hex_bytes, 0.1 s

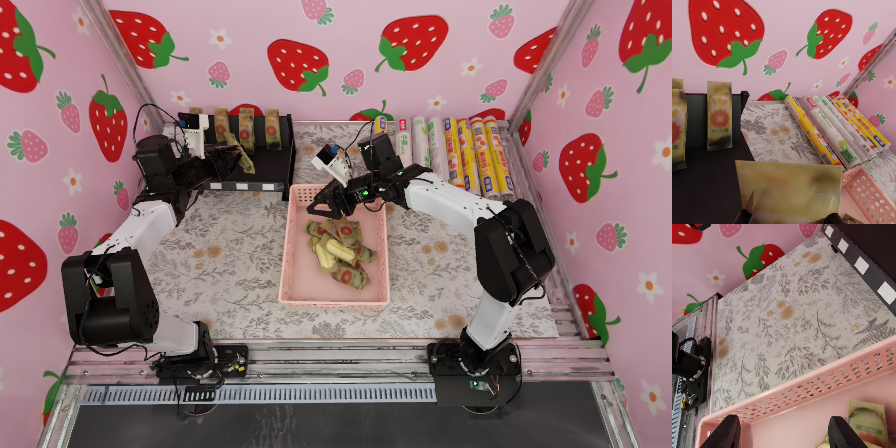R -52 698 473, -89 45 -1, 23 48 85, 54. L -240 642 587, 63 21 75, 75 -42 -51, 32. Camera 889, -1 86 51, 100 1 0

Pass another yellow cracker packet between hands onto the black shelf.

77B8087C472680F8466EE82577283F8B57C282CAD1
